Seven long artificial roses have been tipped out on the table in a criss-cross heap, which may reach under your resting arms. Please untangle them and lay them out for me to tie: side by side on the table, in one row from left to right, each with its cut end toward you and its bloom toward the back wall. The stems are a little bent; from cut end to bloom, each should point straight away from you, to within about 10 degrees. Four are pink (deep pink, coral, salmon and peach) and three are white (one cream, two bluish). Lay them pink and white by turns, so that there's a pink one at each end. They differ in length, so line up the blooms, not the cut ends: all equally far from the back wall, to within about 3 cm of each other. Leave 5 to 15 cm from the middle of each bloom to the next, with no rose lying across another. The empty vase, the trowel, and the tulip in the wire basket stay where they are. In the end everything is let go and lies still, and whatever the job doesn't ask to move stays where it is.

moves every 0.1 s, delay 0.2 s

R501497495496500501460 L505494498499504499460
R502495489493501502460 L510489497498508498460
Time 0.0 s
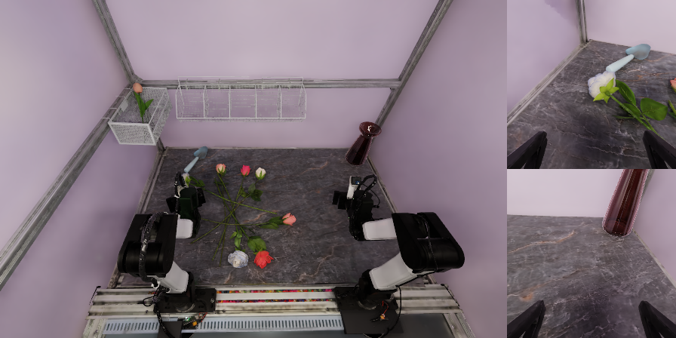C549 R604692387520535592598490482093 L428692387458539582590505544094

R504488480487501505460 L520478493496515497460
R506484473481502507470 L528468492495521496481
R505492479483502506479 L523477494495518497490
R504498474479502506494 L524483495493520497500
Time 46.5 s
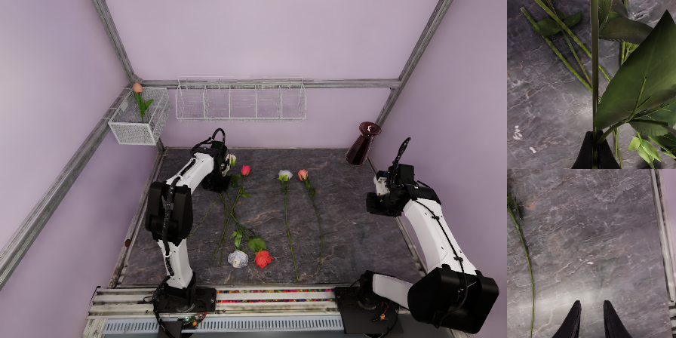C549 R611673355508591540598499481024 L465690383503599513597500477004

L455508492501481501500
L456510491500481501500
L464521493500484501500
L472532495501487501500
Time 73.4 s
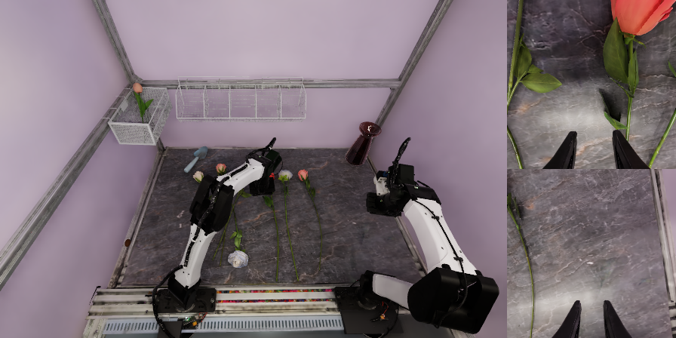C549 R611673355508591540598499481024 L508700391502599517600497505035

L469467511504519498500
L468471512505519499500
L469475513506518499500
L473478514506517499500
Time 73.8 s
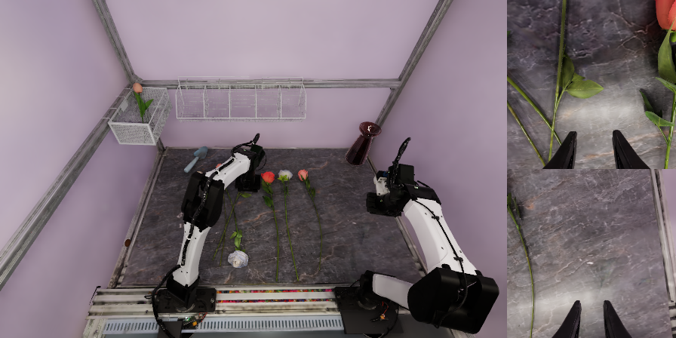C549 R611673355508591540598499481024 L494701392499600510600502491035

L484476513508514497500
L496480514509510496500
L504486513510507495500
L508487515511505494500
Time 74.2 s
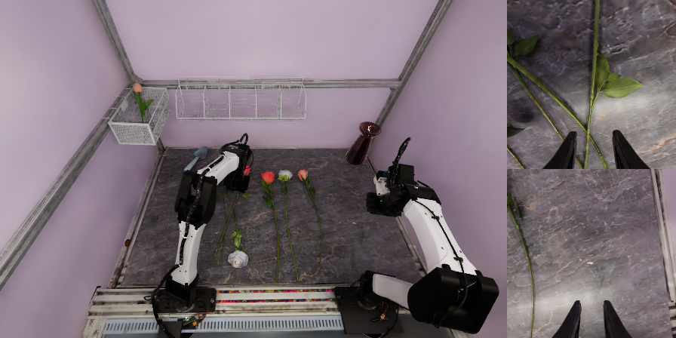C549 R611673355508591540598499481024 L484703391496600505598504480035

L509487517512504493500
L509484520513503493500
L509482522513502493500
L509481522513502493500
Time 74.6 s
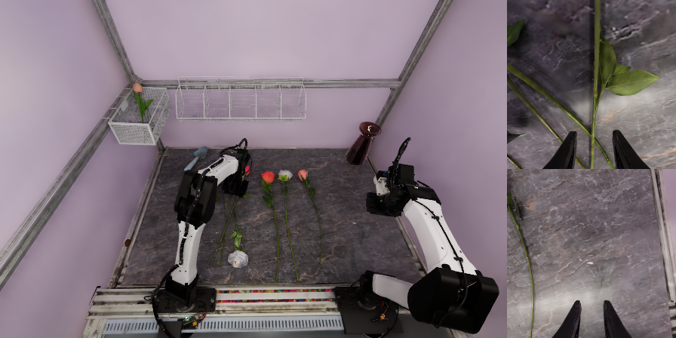C549 R611673355508591540598499481024 L483709389496600503597505476035

L509481522513501493500
L508483521512501494500
L508482521512501494500
L509479521512501494500
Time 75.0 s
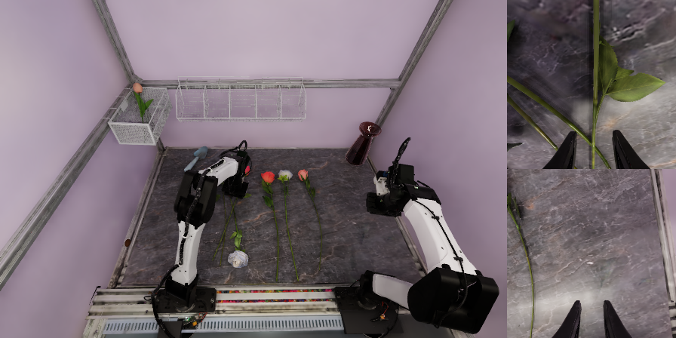C549 R611673355508591540598499481024 L483711390496600504597504476035

L508478520511501494500
L508477520511501494500
L508477520511501494500
L508477520511501494500
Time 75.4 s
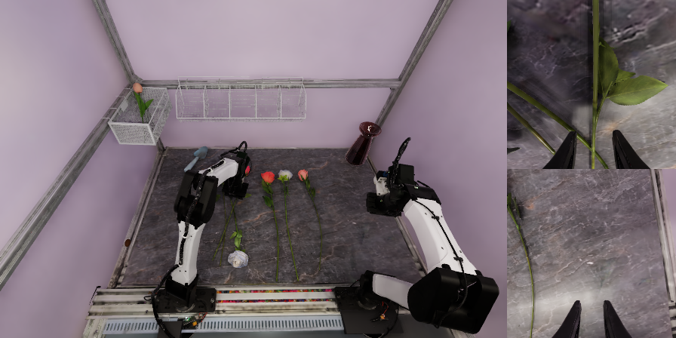C549 R611673355508591540598499481024 L483711390497600505597504475035

L508477517510501494500
L507479514508501495500
L505483510506500497500
L503490506503500498500
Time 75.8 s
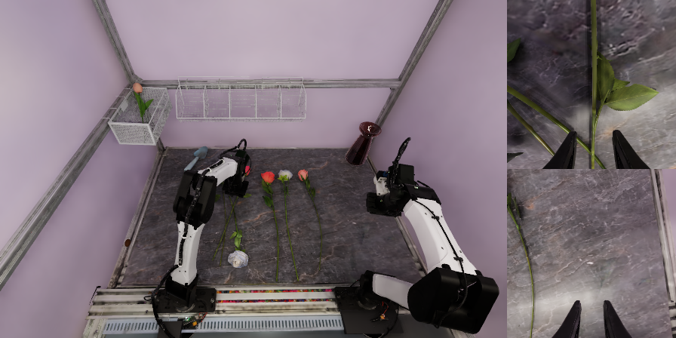C549 R611673355508591540598499481024 L484708393501599511597502475035

L501497503
hold
hold
hold
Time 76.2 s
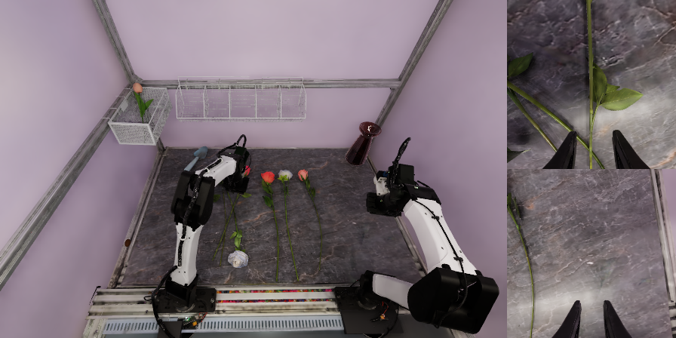C549 R611673355508591540598499481024 L485706395503599514597501475035

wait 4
L499506499500501501500
L497512499500502501500
L497517498
L496523496499503501500
L496525495498502501495
L497525496498502501495
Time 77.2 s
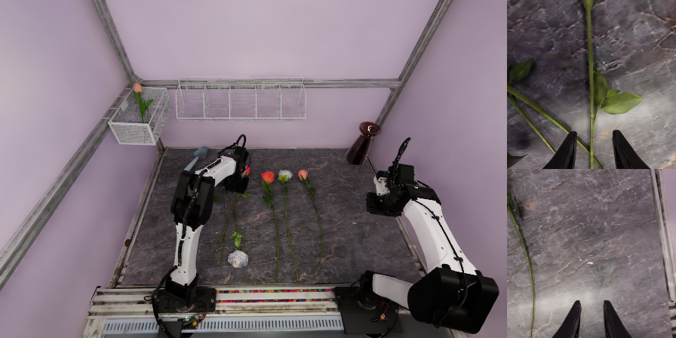C549 R611673355508591540598499481024 L485707395503599515596501473035

L499524497498501501494
L499526496498501501494
L499526494497501501494
L498527493496501501494
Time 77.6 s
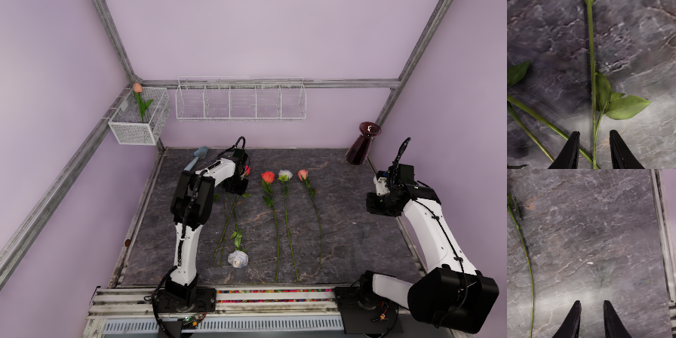C549 R611673355508591540598499481024 L485709396504598517596501472027

L498525493495500501494
L498524493495500502494
L498523492495500502494
L498522492495500502494
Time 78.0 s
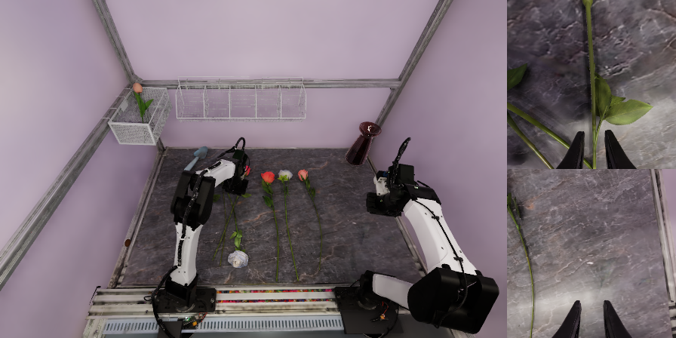C549 R611673355508591540598499481024 L485711397504598518596501472018

L498520492496500502494
L498520492496500502495
L498519492496500502495
L498513494497500501495
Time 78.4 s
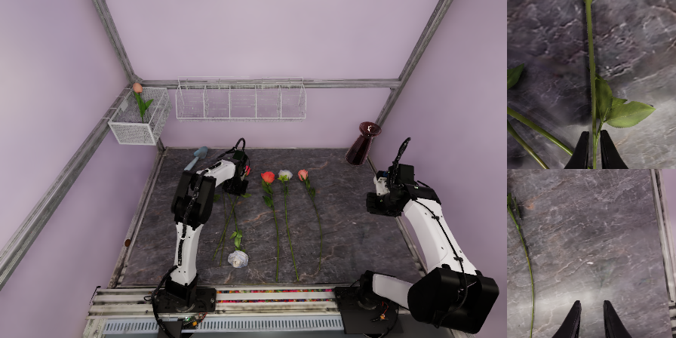C549 R611673355508591540598499481024 L484713396504599517596501472009

L500505497499500501495
L500504497
L500504497
L500504497
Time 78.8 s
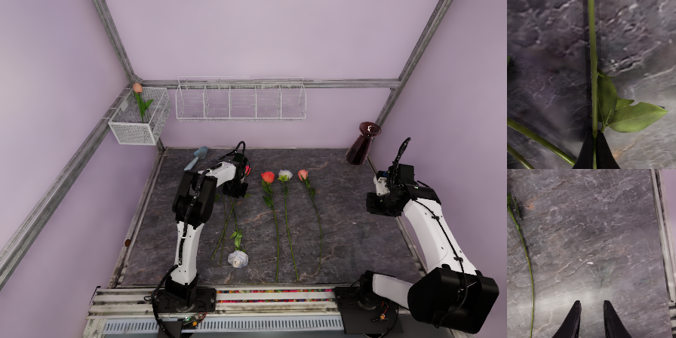C549 R611673355508591540598499481024 L484715395503599515596502472002

L500504497
L500499498499500500507
L500493498
L500481497
L500469497
L500452499
L501436501
L502425502
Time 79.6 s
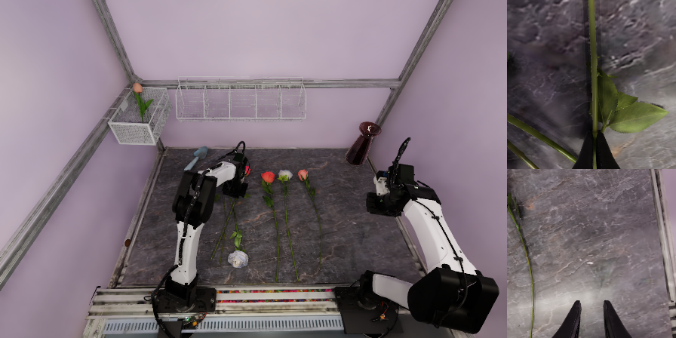C549 R611673355508591540598499481024 L483713394502599512596502472003

L501421500
L500435496
L499451494
L498466491
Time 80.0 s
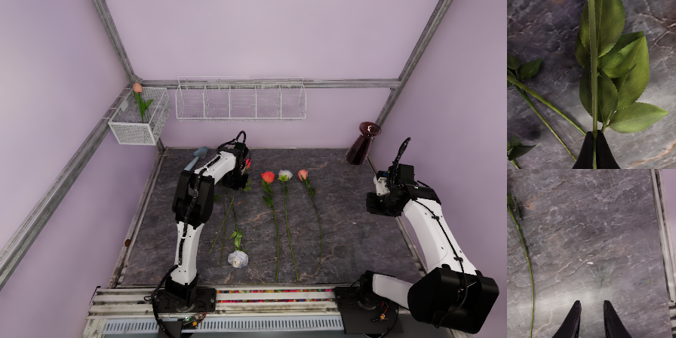C549 R611673355508591540598499481024 L484698397502599513596502472003

L499473494
L500473498503500498500
L501472500504500498500
L502473502505500498500
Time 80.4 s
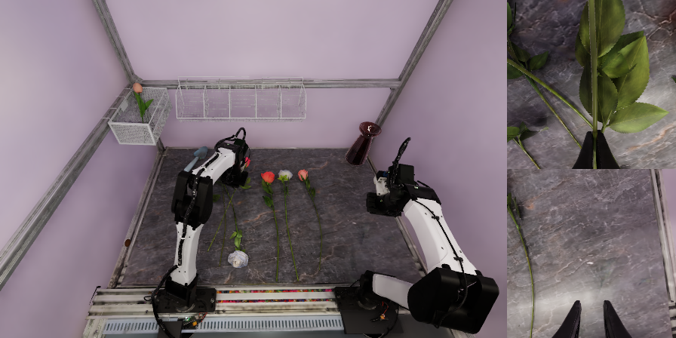C549 R611673355508591540598499481024 L484697395501600510596502472003

L502478502505500498500
L501488502503500499500
hold
L500506500
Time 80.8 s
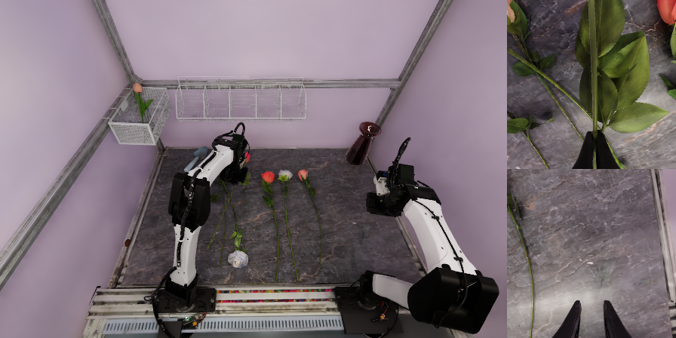C549 R611673355508591540598499481024 L484689395503599515596502472003

L500507500
L500507500
L500507500
L500506500
L500506500
L500506500
L500506500
L500505500
L500503500
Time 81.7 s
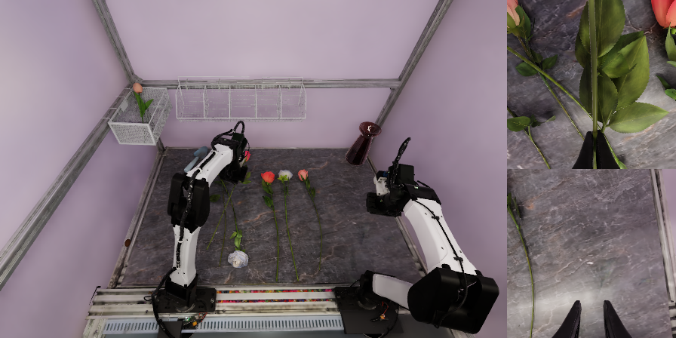C549 R611673355508591540598499481024 L484689395503599514596502472003

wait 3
L491500499
L482501498500498501500
L470501495501497502500
L457496495502496502500
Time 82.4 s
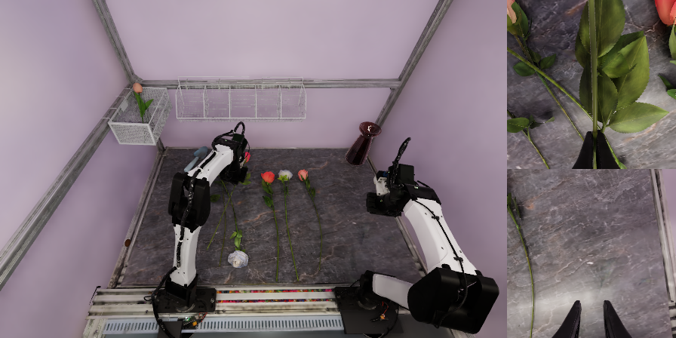C549 R611673355508591540598499481024 L483691394502599513596502472003

L461489497504497502500
L461480500507497502500
L461479499508498502500
L457483496506498503500
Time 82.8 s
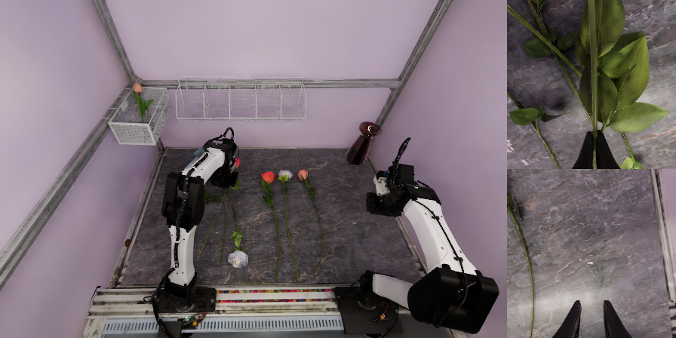C549 R611673355508591540598499481024 L471694392500600509598502478003

L451485496506497504500
L450487497506497504500
L452487495505498504500
L453486496505498505500
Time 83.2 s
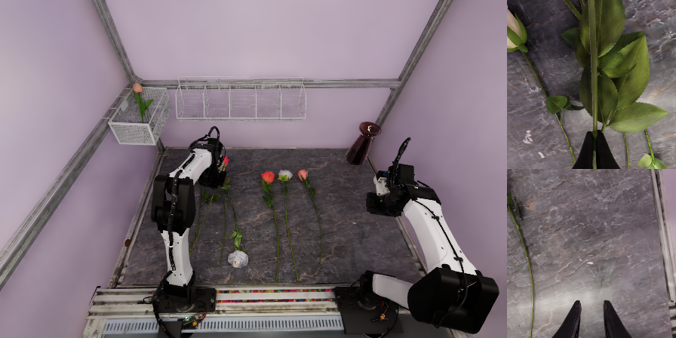C549 R611673355508591540598499481024 L458694391498599511599504484003

L453486496506498505500
L453486495505498505500
L452486494505498505500
L451486495505498506500
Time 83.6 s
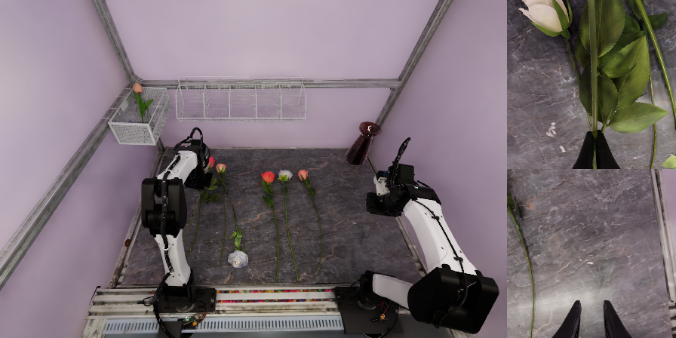C549 R611673355508591540598499481024 L444694389495599511599507489003

L453487494505498506500
L453487493504498506500
L453487493504498506500
L453487493504498506500
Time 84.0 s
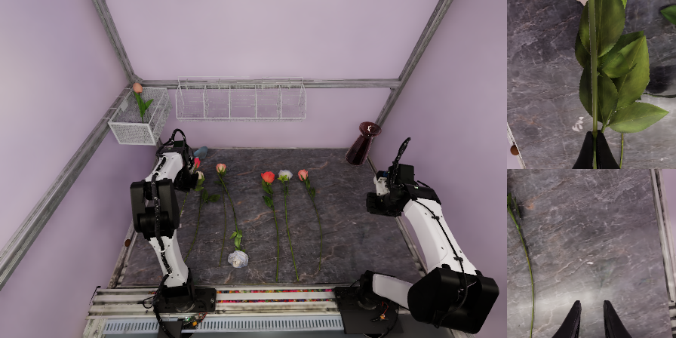C549 R611673355508591540598499481024 L429693387491599512599510494003

L453491493504498506500
L453497493504498506500
L456500494503499506500
L466513496503500505500
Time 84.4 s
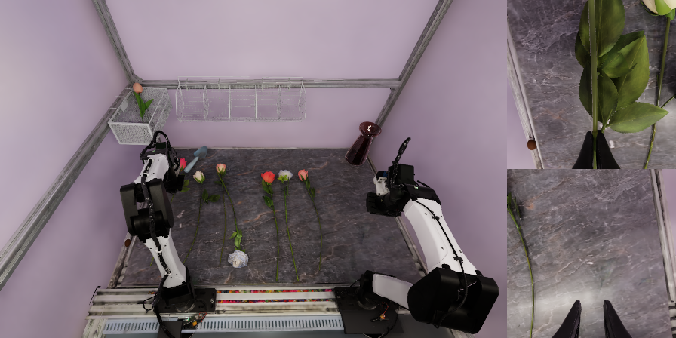C549 R611673355508591540598499481024 L415694386488598513599512499003

L475525498503501505500
L483534499501501504500
L488525501501501503500
L489521505502501503500
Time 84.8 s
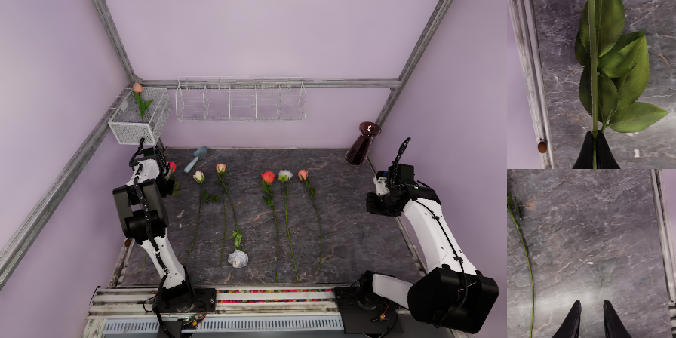C549 R611673355508591540598499481024 L407700383485598513599515501003

L491517504503501503500
L493518503503501503500
L494518501
L494515501
